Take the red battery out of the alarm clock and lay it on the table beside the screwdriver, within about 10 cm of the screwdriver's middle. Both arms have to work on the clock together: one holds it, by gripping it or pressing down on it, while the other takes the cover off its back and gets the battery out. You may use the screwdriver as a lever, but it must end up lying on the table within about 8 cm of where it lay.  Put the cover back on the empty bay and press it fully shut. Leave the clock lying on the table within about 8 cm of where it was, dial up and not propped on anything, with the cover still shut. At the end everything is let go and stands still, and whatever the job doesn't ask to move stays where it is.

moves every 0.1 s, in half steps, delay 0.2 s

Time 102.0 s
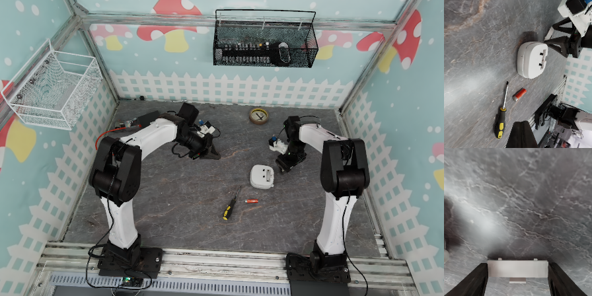C555 R571714373501600496579501561056 L501686367574566489566425493002

R446438471511446525500
R442458465512434529500
R438472459512428531500
R436474464516424531500
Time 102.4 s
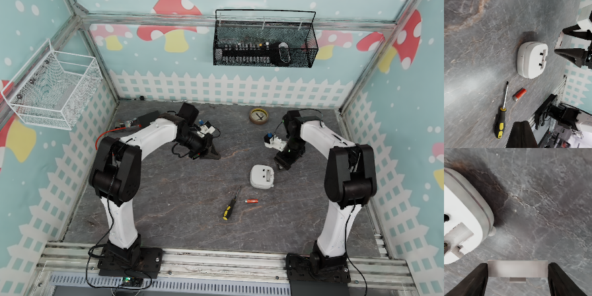C555 R564703369493600500565505576056 L501686367574566489566425493002

R434472472522424533500
R441474479524434531500
R447480485524442529500
R464494494519460521500
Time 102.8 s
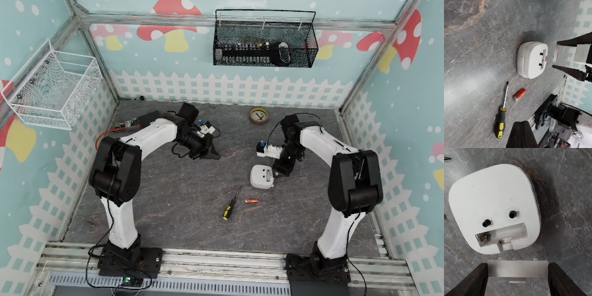C555 R556702363481598499539508592056 L501686367574566489566425493002

R474504501515472515500
R482500505513484511500
R486494507511490509500
R488490505508492508500
